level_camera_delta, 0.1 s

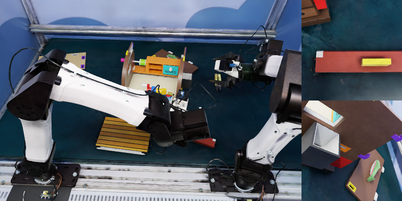R 234 527 630, -78 36 51, 16 -67 72, 72. L 78 580 411, 25 76 61, 92 1 -39, 21. Camera 686, 0 74 68, 100 0 0

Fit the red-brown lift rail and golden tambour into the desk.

R504497502499500500501 L517518495506499496499
